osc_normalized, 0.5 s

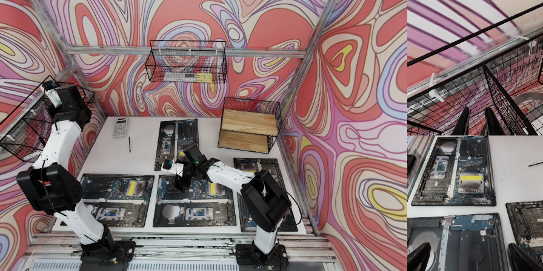R 264 75 112, -1 79 -61, 100 0 -2, 93. L 444 559 354, 31 93 -22, 90 -36 -26, 16. Camera -85 -71 846, 64 1 -77, 2 -100 1

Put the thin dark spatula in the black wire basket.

[0.000, 0.000, 0.000, 0.000, 0.000, 0.000, -1.00, -0.069, -0.221, 0.192, -0.002, -0.003, 0.000, 0.68]
